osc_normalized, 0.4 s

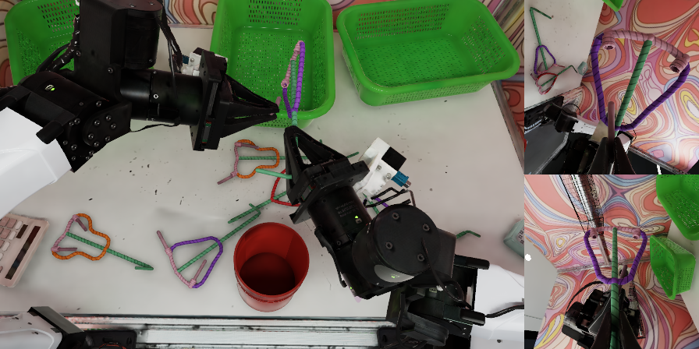R 227 -39 308, 91 42 4, -4 17 -98, 7. L 268 -6 310, 10 -94 -31, 36 -26 90, 4. Camera -16 15 690, 45 -3 -89, -1 -100 3

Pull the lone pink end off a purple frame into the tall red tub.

[-0.001, 0.001, 0.003, 0.000, 0.000, 0.000, 0.89, -0.008, -0.008, -0.002, -0.001, 0.004, -0.009, 0.95]
